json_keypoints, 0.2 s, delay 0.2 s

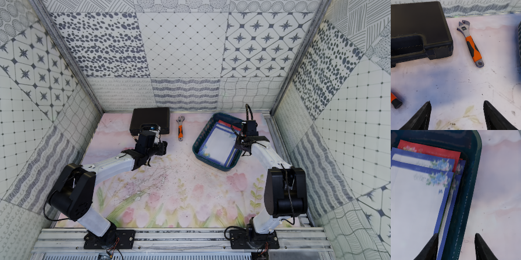R 413 -308 107, 53 -10 -84, -27 -96 -6, 47. L 421 129 108, 75 -20 -63, -20 -98 7, 63. Camera -110 -59 890, 62 0 -78, 0 -100 0
{"right": {"points": [349.5, -296.6, 207.8, 422.4, -276.4, 108.8, 404.5, -340.6, 105.0]}, "left": {"points": [330.7, 153.1, 183.9, 412.6, 89.0, 111.1, 429.1, 170.0, 105.5]}}

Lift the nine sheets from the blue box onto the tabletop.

{"right": {"points": [371.7, -297.4, 214.0, 422.4, -285.4, 102.5, 402.9, -336.4, 101.5]}, "left": {"points": [350.0, 104.5, 187.5, 424.3, 36.2, 112.1, 444.1, 109.8, 103.9]}}
